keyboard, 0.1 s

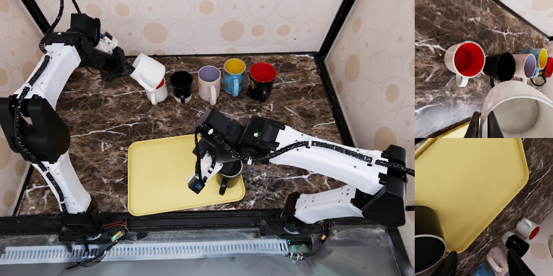R -13 639 317, -43 85 30, -75 -52 41, 54. L -254 616 618, 52 76 39, 79 -60 12, 8. Camera 821, -1 86 51, 100 1 0

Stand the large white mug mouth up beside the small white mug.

R> d1 f6 s17 i1 q1 l6 L> a20 r5 w12 i3 e1 j7 x8
